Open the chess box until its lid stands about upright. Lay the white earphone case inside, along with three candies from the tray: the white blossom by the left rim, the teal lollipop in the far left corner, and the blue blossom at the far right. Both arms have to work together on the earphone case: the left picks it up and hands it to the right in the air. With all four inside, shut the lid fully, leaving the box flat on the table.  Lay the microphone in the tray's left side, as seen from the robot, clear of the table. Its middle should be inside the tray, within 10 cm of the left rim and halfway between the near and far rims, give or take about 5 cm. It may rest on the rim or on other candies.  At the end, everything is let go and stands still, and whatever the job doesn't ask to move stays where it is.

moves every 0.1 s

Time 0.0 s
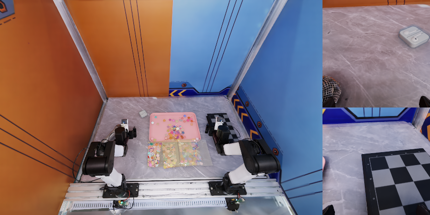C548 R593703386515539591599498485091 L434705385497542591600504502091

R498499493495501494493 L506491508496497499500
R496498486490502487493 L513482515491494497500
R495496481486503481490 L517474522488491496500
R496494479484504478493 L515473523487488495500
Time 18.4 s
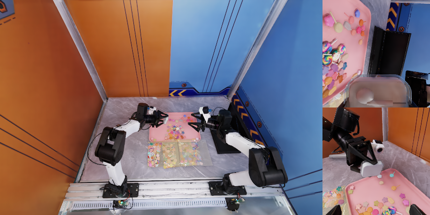C548 R541667374408512538539510591077 L507683386589534529530406517056

R473501508509490508500 L525444488515508479500
R483500506507494506500 L518448492514507483500
R486501506506495505500 L516453491513506485500
R488502506504496504500 L514457491512506487500
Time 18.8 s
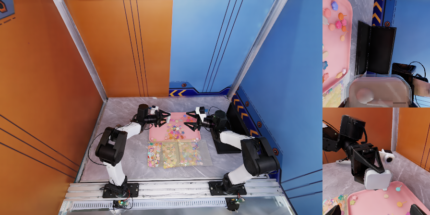C548 R534665375405503531531505595077 L511677385594522528519403512056

R487506507503496503500 L514461490511506488500
R488506508502496502500 L513463490511506489500
R490506508501497502500 L512466491510506490500
R491507508501498502500 L512469491510505491500
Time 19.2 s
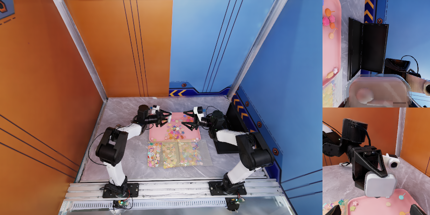C548 R530665375403498526526501597077 L512674383595516526514401510056

R491509508500498502500 L512471491509505491500
R491510509500498502500 L512474490509505491500
R493510508 L510475492508505492500
R496510507 L508477494508504494500
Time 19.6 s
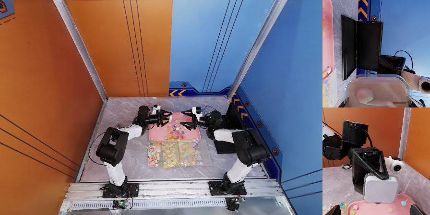C548 R528664376403495522522499598077 L514672382596511525509401508056

R498510506 L507479495507504495500
R499511507496501499500 L507481495507504496500
R499512507496501499500 L507481495507504496500
R500512507496501499500 L507481495507504496500
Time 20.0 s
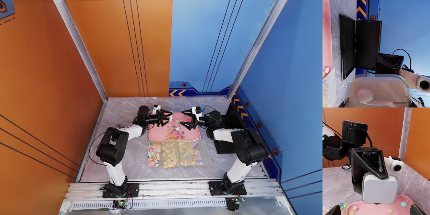C548 R528665376403495522522500598077 L514671382596510524508401507056

R500510505496501499500 L506483496507503496500
R500505503 L504485498506502497500
R500501502 L502488500504501498500
R501501502 L501492501
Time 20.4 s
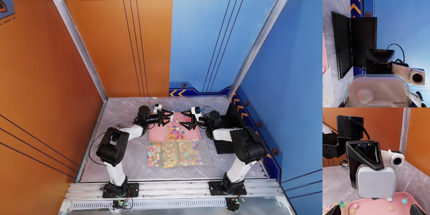C548 R527667377403497522522502598077 L516668381597507522506400503056

L501494502
L500495501
L500497501
hold
